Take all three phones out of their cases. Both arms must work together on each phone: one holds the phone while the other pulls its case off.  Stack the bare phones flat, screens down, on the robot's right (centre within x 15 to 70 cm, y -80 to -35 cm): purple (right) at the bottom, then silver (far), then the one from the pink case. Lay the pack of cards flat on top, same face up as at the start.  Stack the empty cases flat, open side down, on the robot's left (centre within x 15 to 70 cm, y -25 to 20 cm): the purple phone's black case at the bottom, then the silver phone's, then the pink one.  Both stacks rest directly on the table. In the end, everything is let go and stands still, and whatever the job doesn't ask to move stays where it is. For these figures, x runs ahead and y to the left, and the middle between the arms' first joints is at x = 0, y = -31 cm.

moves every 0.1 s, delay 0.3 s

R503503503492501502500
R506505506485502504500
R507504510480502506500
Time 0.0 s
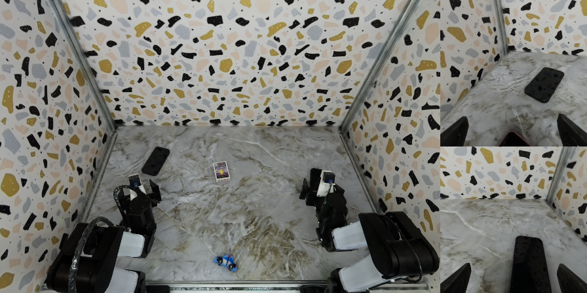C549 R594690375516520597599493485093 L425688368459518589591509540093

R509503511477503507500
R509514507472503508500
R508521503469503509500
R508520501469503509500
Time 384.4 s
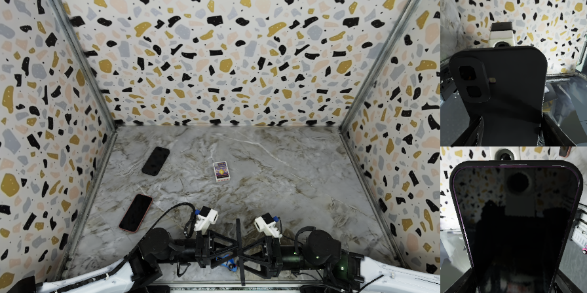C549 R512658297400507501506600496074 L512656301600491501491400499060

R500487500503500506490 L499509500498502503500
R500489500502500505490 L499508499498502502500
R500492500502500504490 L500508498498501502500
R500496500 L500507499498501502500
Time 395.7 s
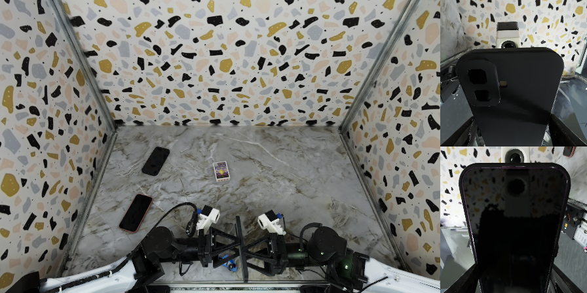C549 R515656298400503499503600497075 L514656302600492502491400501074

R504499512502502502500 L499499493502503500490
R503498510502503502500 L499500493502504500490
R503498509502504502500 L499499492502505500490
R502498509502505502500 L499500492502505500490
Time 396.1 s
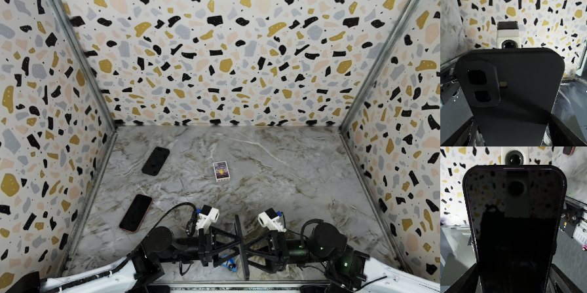C549 R516656299400503497503600497075 L514657303600492504492400501074

R502499509502505502500 L499500492502504500490
R502499510502505502500 L499500493501504500490
R502499510501505501500 L499500493501504501490
R502500509501505501500 L500501494501503501490
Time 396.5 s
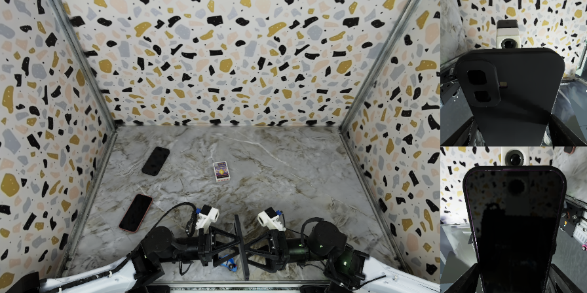C549 R516656299400503496503600497074 L514656303600492504492400501074

R501502502 L501503502
R501504497 L502503508498495501490
R500506496 L502503509498495501490
R500505496 L501502509498495500490
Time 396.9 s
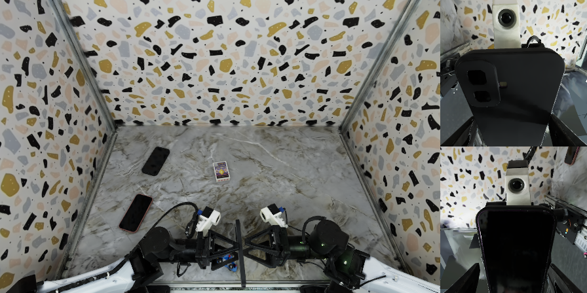C549 R516654302400501502501600498074 L513656299600491496491400499074

R500504496 L501501507499496500490
R500503496 L500499505499497500490
R500503497 L500498503
R500502498 L500498501
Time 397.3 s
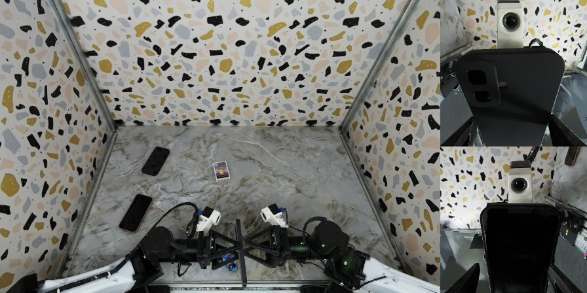C549 R516654303400500502500600499074 L513657300600492498492400499074

R500503499 L500497500
R500502499 L500497500
R500502499 L500497499
R500502499 L500497499
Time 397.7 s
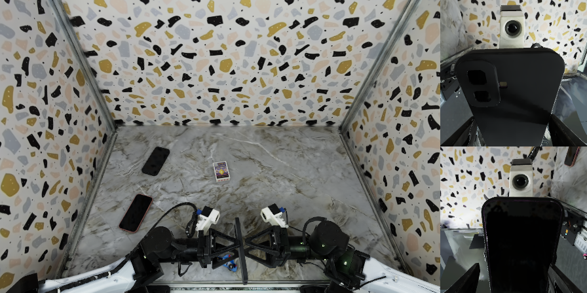C549 R517655303400501502501600499074 L513657301600493500493400500074

L500498499
L500497499
L500497499
L500497499
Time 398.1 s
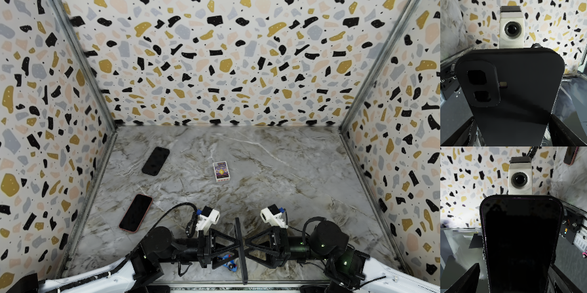C549 R517655302400501501501600498074 L513657301600493500493400500074

L500497500
R499501500 L500497500
R499502500 L500497500
R498504500 L500497499
R498504500 L500497499
R498502501 L500497500
R498498501 L500498501
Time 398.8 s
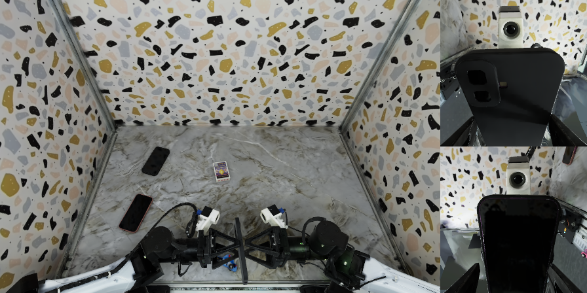C549 R517656302400502501502600498074 L513657301600493500493400500074

R498496501
R499496501
R499496501
R499497501
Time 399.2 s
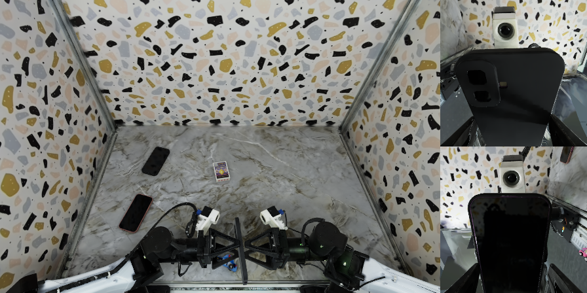C549 R517657302400503501503600497074 L513657301600493500493400500074

R499498501
hold
hold
hold
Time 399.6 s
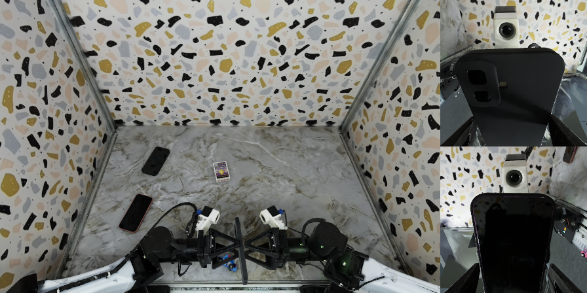C549 R516656302400501501501600498074 L513657301600492500492400500074

hold
hold
hold
hold
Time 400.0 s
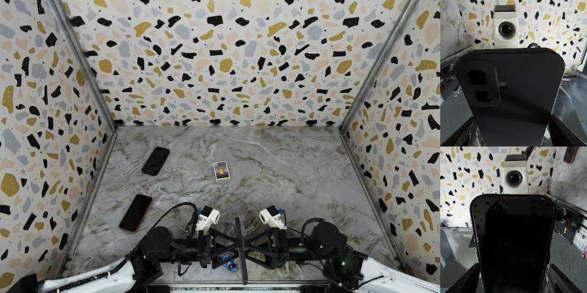C549 R516656302400501501501600498074 L513657301600492500492400500074

R500499500
R500498500
R500498500
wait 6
R500498500
R500497500
R500496500
R500496500
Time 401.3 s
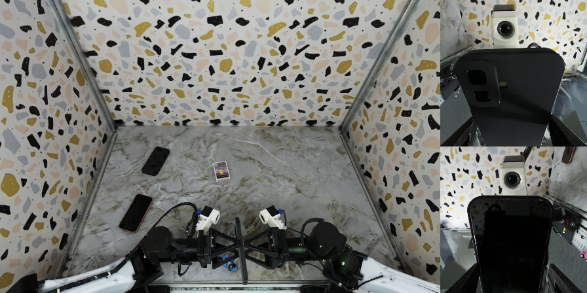C549 R516657302400502501502600498074 L514657301600493500493400500074

R500495500
R500495500
R500496500
hold
hold
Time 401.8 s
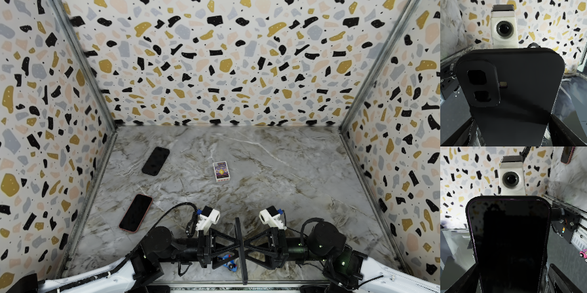C549 R516657302400502501502600498074 L514657301600493500493400500074

hold
hold
R500499500
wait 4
R500499500
R500498500
hold
hold
hold
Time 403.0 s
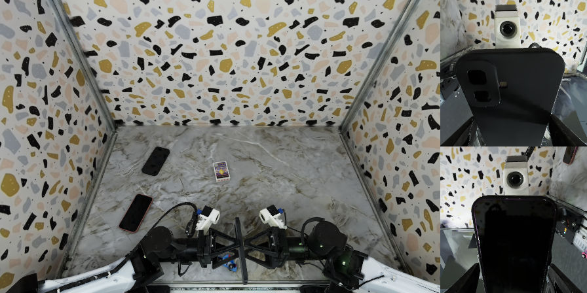C549 R516656302400501501501600498074 L513657301600492500492400500074

hold
hold
R499501500
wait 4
R498501500 L501500500
R497501500 L503500500
R497499500 L503500500
R498498499 L502499499
R498498499 L501497499
R498498499 L501497499
R498498500 L501498500
R498498500 L501497500
R498498499 L501498500
R498498499 L501497499
R498498500 L501498499
R498498500 L501497499
R498498499 L502498500
R498498499 L502498500
R498498500 L502498500
R498498500 L501497499
R497498499 L502497499
R496498499 L504497499
R496498500 L504497500
R496498500 L503496500
R496497499 L503496499
R496497499 L503495499
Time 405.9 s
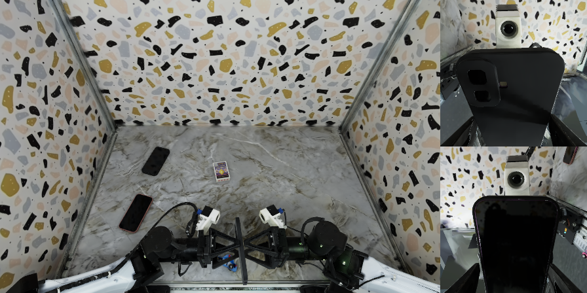C549 R516656302400502501502600498074 L514657301600492500492400500074

R496497499 L503495499
R496497499 L503495499
R496497499 L503495499
R496497499 L503495499
R496497499 L503495499
R496497499 L503495499
R496497499 L503495499
R496497499 L503495499
R496497499 L503495499
R495496499 L504495499
R495497499 L504495499
R494497499 L505495499
R493496499 L506495499
R493496499 L506495499
R493495499 L505494499
R493494499 L505492499502499497490
R494493499502499503500 L505491499502499497490
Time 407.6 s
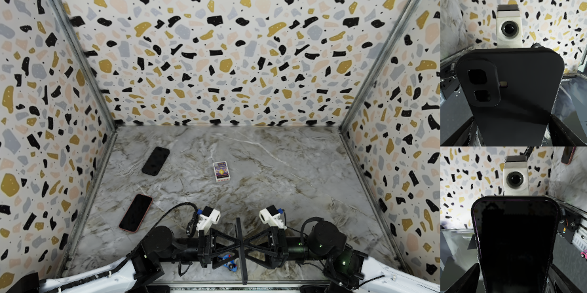C549 R516656302400503502503600497074 L514657301600493500493400501074

R494492499502499503500 L505491499502499497490
R494492499502499503500 L504491499502499497490
R494492499502499503500 L504490499502499497490
R494492498502499503500 L504490498502500496490
R494491498502499503500 L504490498502499496490
R494491498502499504500 L504490498502500496490
R494491498502499504500 L504489498503499496490
R494491498502499504500 L504489498503500496490
R494491498503499504500 L504489498503500496490
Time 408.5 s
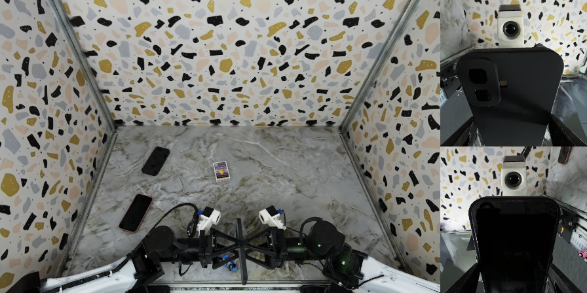C549 R516657302400504502504600496074 L514658302600495500495400502074

R493491498503499504500 L505489498503500496490
R492490498503499504500 L506489498503500496490
R492490498503499504500 L506489498503500496490
R491490498503499504500 L507488498503499496490
R491488498503499505500 L506487498503499495490
R491487498503499505500 L506486498503500495490
R492486498504499506500 L506485497504500494490
R492485497504499506500 L506483497504500494490
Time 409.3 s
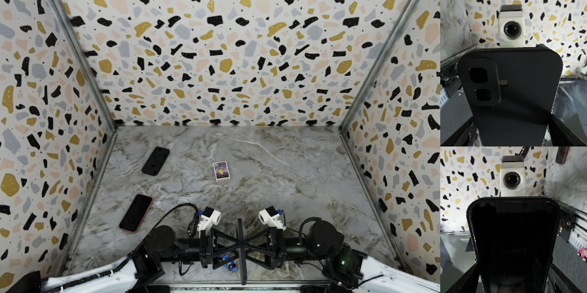C549 R515658303400506502506600496074 L514659302600496500496400502074

R492484497504499507500 L505482497504500494490
R492483497504499507500 L505481496504500493490
R492482497504498507500 L505481496504500493490
R492482497505498507500 L505481496505500493490
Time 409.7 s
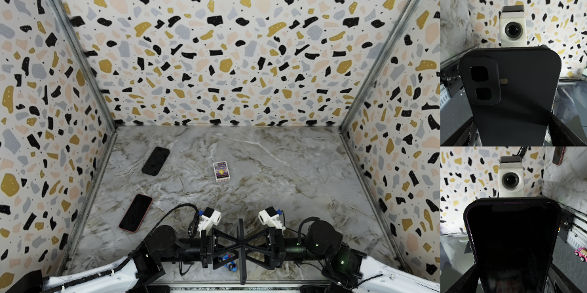C549 R515660303400507503507600495074 L515660302600497500497400503074

R492482496505498507500 L505481496505500493490
R493481496505498507500 L505480496505500493490
R493481496505498508500 L505480496505500493490
R493481496505498508500 L505480496505500493490
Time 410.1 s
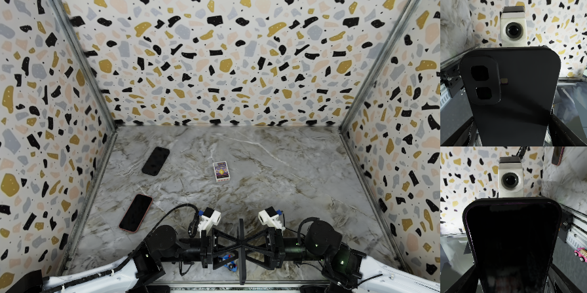C549 R515660303400508503508600494074 L515661302600498501498400503074

R493481496505498508500 L505480496505500493490
R500500500500500500500 L500500500500500500490
hold
R505499500 L495500499
R504499500 L496501499
R503501500 L497502499
R502502499 L498504499
R502503499 L498504499
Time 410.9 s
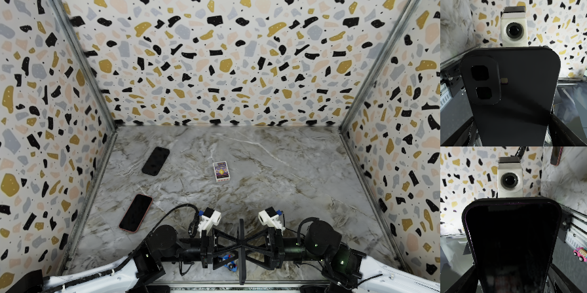C549 R515660303400508503508600494074 L514661302600498501498400504074

R502503500 L498504499
R502503500 L498504498
R502503500 L499505498
R501503500 L499505498
R501504500 L499505499
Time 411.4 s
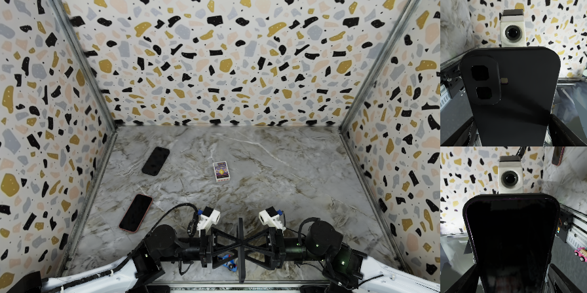C549 R516660303400507503507600495074 L514660303600497501497400503074

R501504500 L499505499
R500503500 L500505499
R500503500 L500504499
R500502500 L500504499
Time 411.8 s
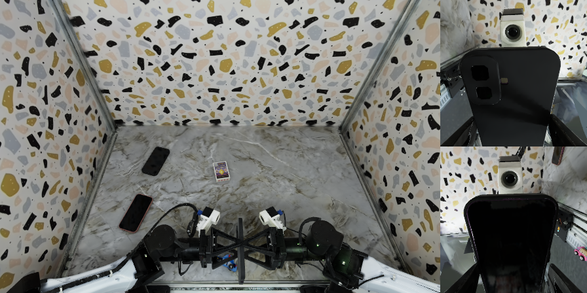C549 R516660303400508502508600494074 L514660302600498501498400503074

R503502500 L500504499
R505502500 L500504499
R508501500 L500503500
R508502499 L500503500
R508503499
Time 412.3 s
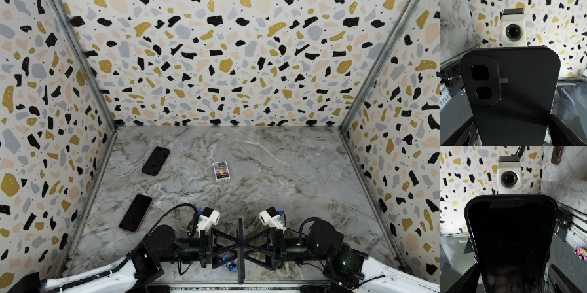C549 R516660303400508503508600494074 L514661302600498501498400504074

R508505498
R505506498
R503506497
R500507497
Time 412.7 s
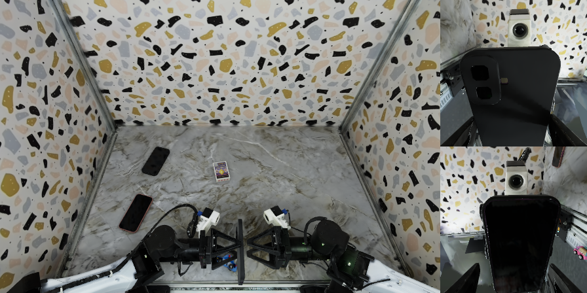C549 R519658303400507504507600495074 L514661302600498501498400504074

R500507498
R500506499
R500506499
R500504499
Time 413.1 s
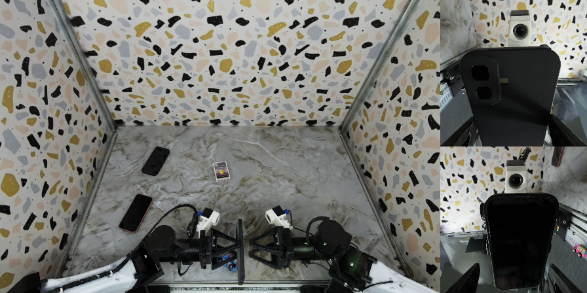C549 R520658303400507503507600495074 L514661302600498501498400504074

R500502499
hold
hold
R500500500500500500476
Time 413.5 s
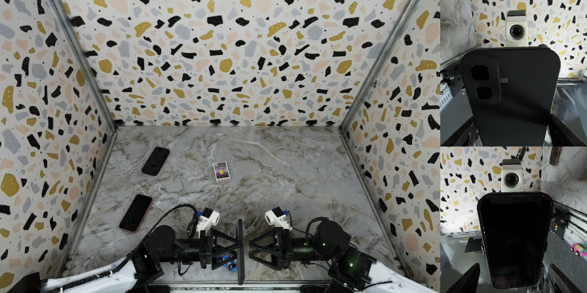C549 R520660303400508503508600494074 L514661302600499501498400504074

R500500500500500500476
R500500500500500500488
hold
hold
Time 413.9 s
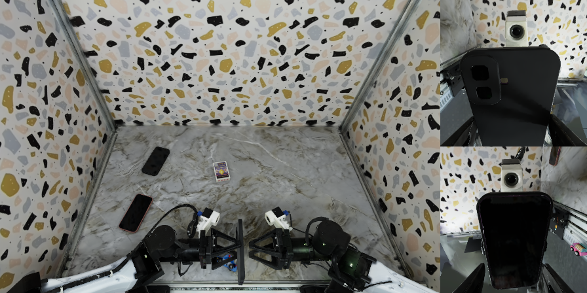C549 R520660303400508503508599494057 L514662302600499501499400504074

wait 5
R498495499501500502500 L499494499
R497491498502499503500 L499489499501500499490
R496486498503499505500 L499485498502500498490
R495481497504499507500 L499482498
R494478497504499508500 L500479497502500498490
R493476497504499508500 L501475497502500497490
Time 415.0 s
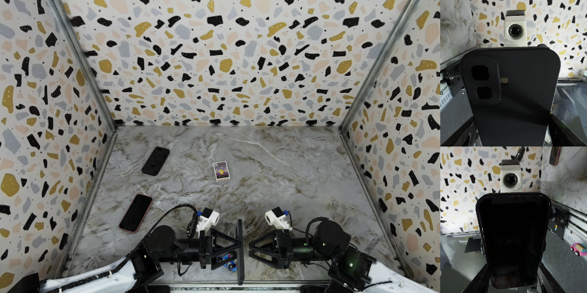C549 R520660303400508503508600494051 L513661302600498501498400504074

R495479500504500507500 L501478498502500497490
R497481501503501506500 L501483501
R498482502502502505500 L501488501
R498483502502502505500 L501488501
